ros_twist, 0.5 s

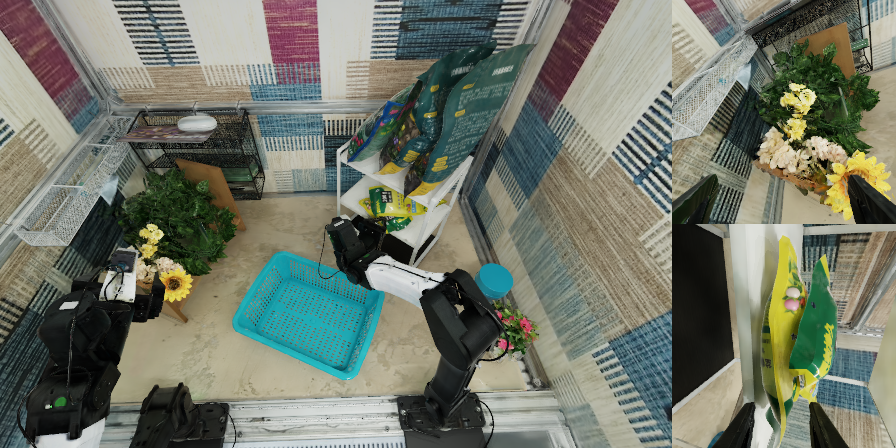R 429 -195 205, 79 -55 -25, 21 -15 97, 40. L 213 351 350, 92 26 -28, 10 -87 -48, 94. Camera -105 -58 893, 62 -1 -78, -3 -100 -1

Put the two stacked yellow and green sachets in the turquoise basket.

right_twist: {linear: {x: 0.023, y: -0.016, z: -0.005}, angular: {x: 0.00, y: 0.00, z: 0.00}}
right_gripper: {position: 0.040}
left_twist: {linear: {x: 0.000, y: 0.000, z: 0.000}, angular: {x: 0.00, y: 0.00, z: 0.00}}
left_gripper: {position: 0.094}
